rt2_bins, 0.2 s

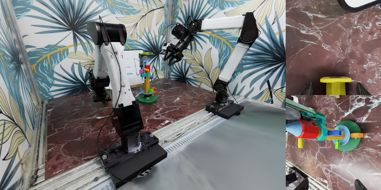R 275 -124 256, 30 57 -77, 15 -82 -55, 58. L 454 240 25, 66 -30 -69, -40 -91 1, 55. Camera -301 462 349, 77 -53 -36, -57 -82 0

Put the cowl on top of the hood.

0 128 128 128 128 128 128 98 130 127 126 128 128 128 104
